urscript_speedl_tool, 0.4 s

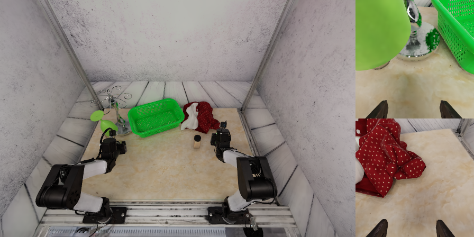R 256 788 554, 16 55 82, 98 1 -20, 59. L -372 808 515, -13 52 84, 99 1 15, 58. Camera 888, 0 75 67, 100 1 0

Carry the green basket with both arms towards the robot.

speedl(in_tool([0.059, -0.095, 0.031, 0.26, -0.21, 0.12]), a=5) # right
rq_move(102) # right
speedl(in_tool([0.016, 0.043, -0.012, 0.14, -0.15, -0.29]), a=5) # left
rq_move(99) # left
